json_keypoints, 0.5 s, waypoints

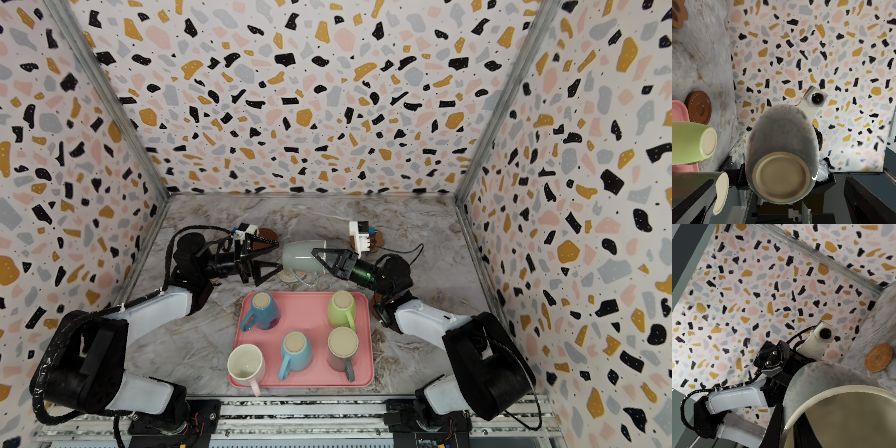R 285 -32 285, 35 91 21, 50 0 -87, 8. L 298 73 248, 19 -98 0, 1 0 100, 91. Camera -137 -56 886, 65 -2 -76, -1 -100 2
{"right": {"points": [243.1, -141.7, 259.9, 278.3, -32.2, 297.0, 292.5, -32.1, 272.3]}, "left": {"points": [274.7, 190.6, 248.9, 298.1, 72.7, 304.1, 297.3, 72.9, 192.9]}}

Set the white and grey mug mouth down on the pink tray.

{"right": {"points": [243.2, -141.8, 259.8, 280.7, -32.3, 293.0, 290.6, -32.3, 275.6]}, "left": {"points": [270.1, 118.2, 248.5, 297.2, 2.6, 307.3, 298.6, 0.4, 195.1]}}
